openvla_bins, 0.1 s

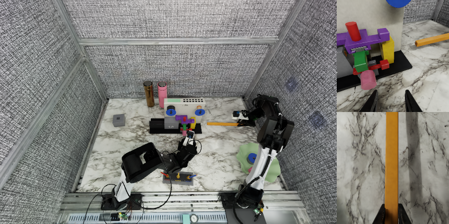R 468 80 973, -40 51 76, 10 -80 59, 16. L 133 165 899, 33 -51 80, 94 26 -22, 37. Camera 887, -1 -63 -78

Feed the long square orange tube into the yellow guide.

125 123 132 128 129 129 0 128 128 128 128 128 128 103
